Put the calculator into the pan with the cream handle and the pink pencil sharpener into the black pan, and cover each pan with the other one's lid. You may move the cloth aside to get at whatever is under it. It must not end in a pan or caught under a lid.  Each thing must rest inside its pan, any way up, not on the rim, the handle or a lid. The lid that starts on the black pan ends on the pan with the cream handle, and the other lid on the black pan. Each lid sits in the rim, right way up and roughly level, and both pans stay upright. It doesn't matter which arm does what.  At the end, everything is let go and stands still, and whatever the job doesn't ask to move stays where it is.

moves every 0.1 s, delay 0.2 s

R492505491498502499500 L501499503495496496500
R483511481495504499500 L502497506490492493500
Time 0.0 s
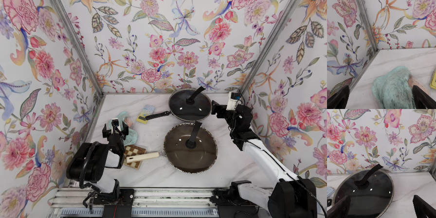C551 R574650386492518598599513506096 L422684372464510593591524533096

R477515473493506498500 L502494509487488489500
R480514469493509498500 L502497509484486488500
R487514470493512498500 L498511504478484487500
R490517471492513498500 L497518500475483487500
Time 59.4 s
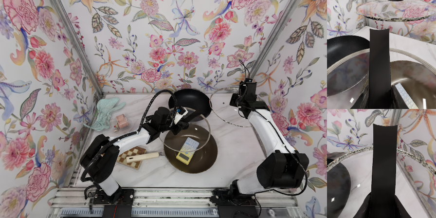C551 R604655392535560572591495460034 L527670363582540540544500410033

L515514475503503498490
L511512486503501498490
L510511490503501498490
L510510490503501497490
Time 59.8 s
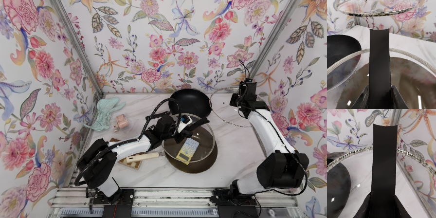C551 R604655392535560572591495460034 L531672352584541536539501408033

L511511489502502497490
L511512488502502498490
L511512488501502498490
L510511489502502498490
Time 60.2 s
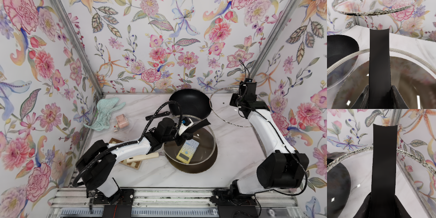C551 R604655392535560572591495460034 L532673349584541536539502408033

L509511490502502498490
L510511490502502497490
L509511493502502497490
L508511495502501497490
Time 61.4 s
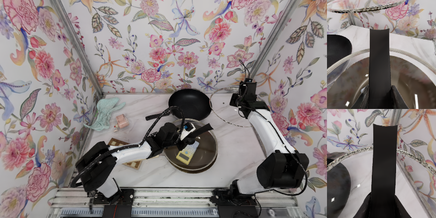C551 R604655392535560572591495460034 L534675344585540535537502407033

L503504503
L502501502
L501497501
L501495501
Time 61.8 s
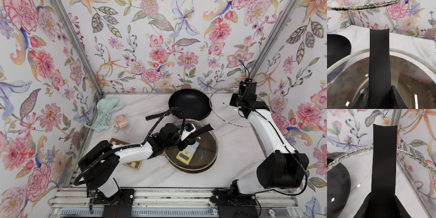C551 R604655392535560572591495460034 L535677345585540535537502407033

L501495501
L501495501
L505498500
L508502499500500498490
L510506498
L510509498
L507509499
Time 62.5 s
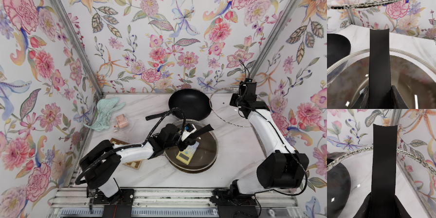C551 R604655392535560572591495460034 L536678344585540535537502407033

L505507501
L503506502502499497490
L503506502502499497490
L502502502502500497490
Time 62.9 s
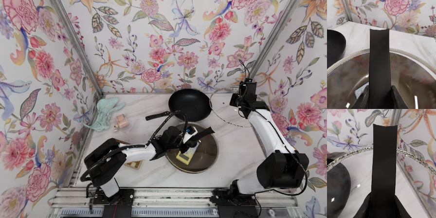C551 R604655392535560572591495460034 L537683343584541534537501407033

L503498501
L503495501502500497490
L503493502502500497490
L502495501
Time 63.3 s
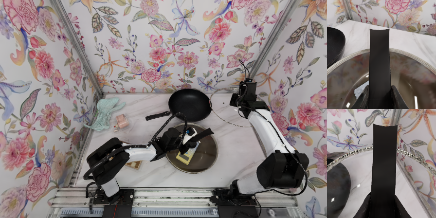C551 R604655392535560572591495460034 L537685344584541535537501407033

L502496501
L502497501
L502497501
L502499501
L502502501
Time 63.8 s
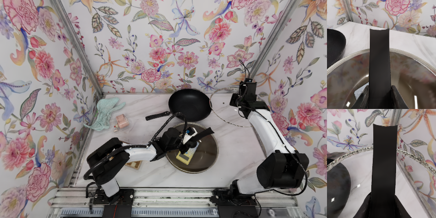C551 R604655392535560572591495460034 L537685344585540535537501407033

L501503501
L501504500
L501504500
L502504500
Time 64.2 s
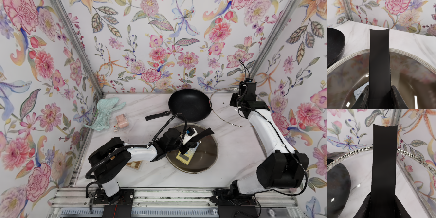C551 R604655392535560572591495460034 L538686344585540535537501407033

L502504500
L501503500
L501502500
L501502499
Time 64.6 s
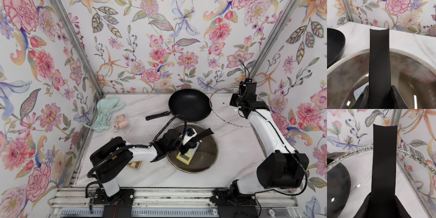C551 R604655392535560572591495460034 L538687344585539535538502407033

L501502499500501500534
L501502500500500500534
L500503499500500501529
L494525495494500509500
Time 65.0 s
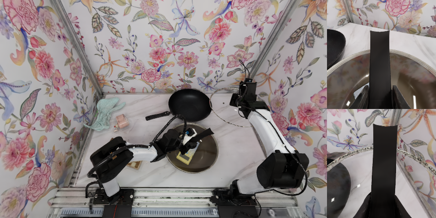C551 R604655392535560572591495460034 L539684345587534536538503407051

L490539493490500513500
L490540494490500514500
L490540494490500514500
L479534490490500513521
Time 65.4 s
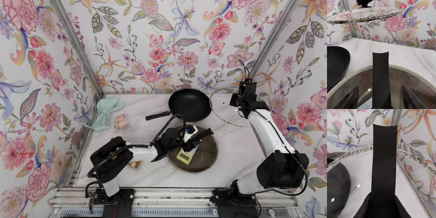C551 R604655392535560572591495460034 L541677346589524538538505407065

L468526486491500512521
L462515483493500510519
L464501486496500506509
L469500490497500506505
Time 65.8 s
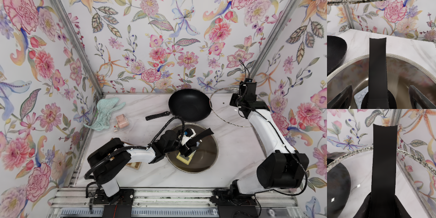C551 R604655392535560572591495460034 L536683342588532536537503407088

L473508491496500507500
L477514492495500508500
L479517493495500508500
L482516494495501508500
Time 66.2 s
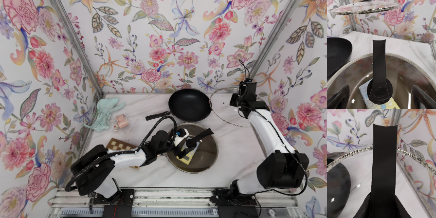C551 R604655392535560572591495460034 L528677339588530536537503407094

L484515495496501508500
L485514495496501508500
L485515494496500507500
L485515494496500507500
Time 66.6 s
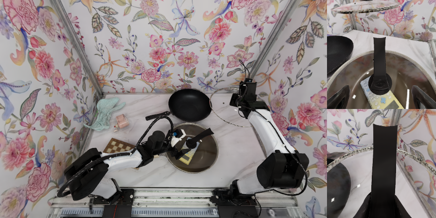C551 R604655392535560572591495460034 L524676338588531536537502407094

L487516496496500507500
L490516498496500507500
L492517498496500507500
L492518498496500507500
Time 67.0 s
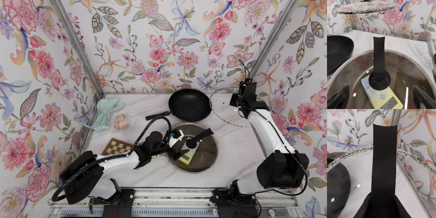C551 R604655392535560572591495460034 L522675337588531536537502407094

L492517498496500507500
L493515498496500507500
L496511498497500505500
L498507499498500503500
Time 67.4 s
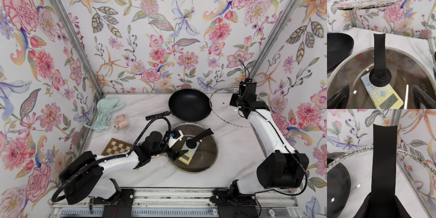C551 R604655392535560572591495460034 L521677337587534535537502407094

L499503500
hold
hold
hold
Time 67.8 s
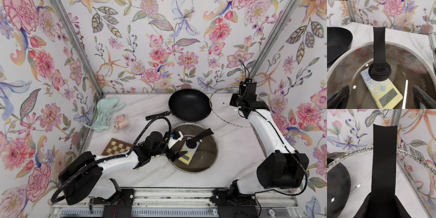C551 R604655392535560572591495460034 L520680336586538535537501407094

L501498501
L501498501
L501498501
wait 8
L488501508500494501500
L476504515499487502500
L465507520498481503500
L459512521496478504500
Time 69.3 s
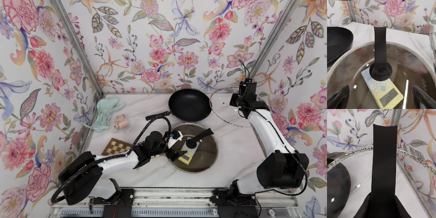C551 R604655392535560572591495460034 L519679337585538536539501408094

L457517521494476505500
L456520522494475506500
L456521522493475506500
L455521522493475506500
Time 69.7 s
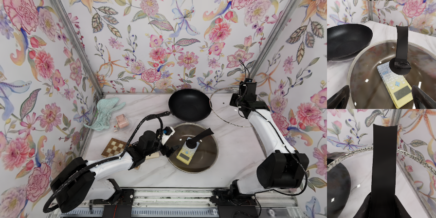C551 R604655392535560572591495460034 L508679344577538552555502417094

L454520522493475506500
L454520520493475506500
L454520519493475505500
L453521519493475505500
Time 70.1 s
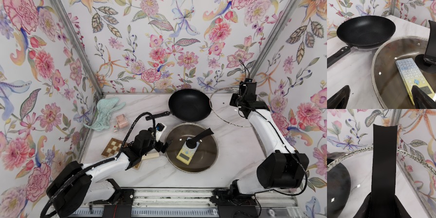C551 R604655392535560572591495460034 L497682352562542566573501432094

L452521519493475505500
L452520518493475504500
L453520518492475504500
L454521517492475504500
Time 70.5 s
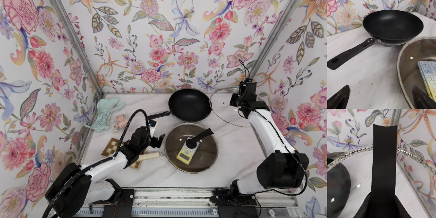C551 R604655392535560572591495460034 L484684359544546577587501450094

L455521518492475504500
L456518519492475503500
L456514520493475502500
L456511521494475502500
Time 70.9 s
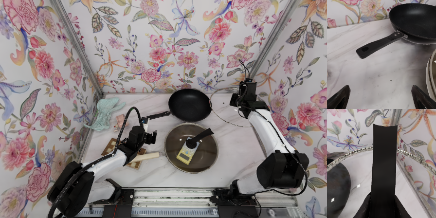C551 R604655392535560572591495460034 L472689365524552582596501471094

L456512519494475502500
L456513518494475502500
L456513518493475501500
L456514517493475501500
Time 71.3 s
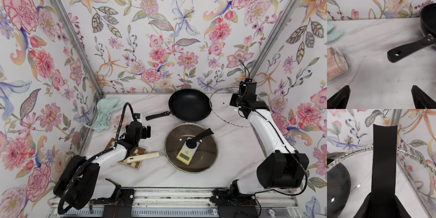C551 R604655392535560572591495460034 L460691372505555583600500494094

L456514517493475501500
L456515515493475501500
L468512508494482502500
L470511505494483502500
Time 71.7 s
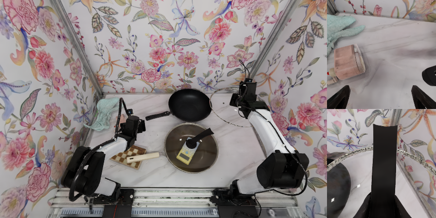C551 R604655392535560572591495460034 L448693380487559580599500517094

L472511504495484502500
L471512506494483501500
L477511502495487502500
L481510500495488502500
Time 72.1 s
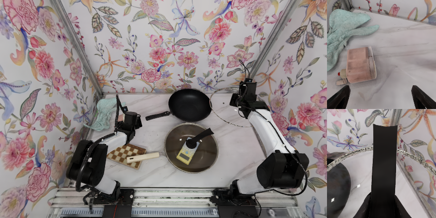C551 R604655392535560572591495460034 L440694384476561575595499531094

L482510499495489502500
L482510500495489502500
L482510499495490502500
L484510498495491503500
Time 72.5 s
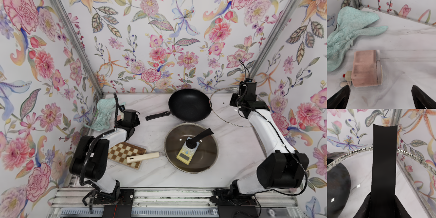C551 R604655392535560572591495460034 L436695387470562572592499540094

L485510498495491503500
L485509498495491503500
L485509497495492502500
L488508496495493502500
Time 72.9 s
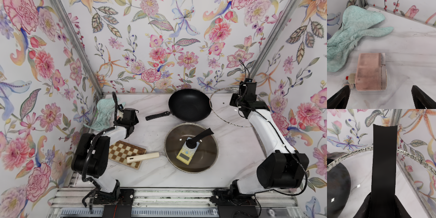C551 R604655392535560572591495460034 L433696388466563570589499545094

L490508495495495503500
L493508494495496503500
L493509494495496503500
L493508494495496503500
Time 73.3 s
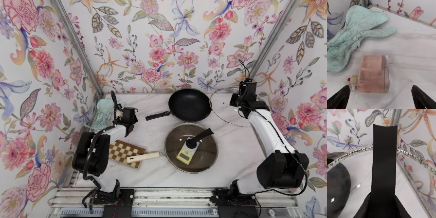C551 R604655392535560572591495460034 L431696389464564568588499548094

L494508494496496503500
L495507494497497503500
L496504496498498502500
L498503497
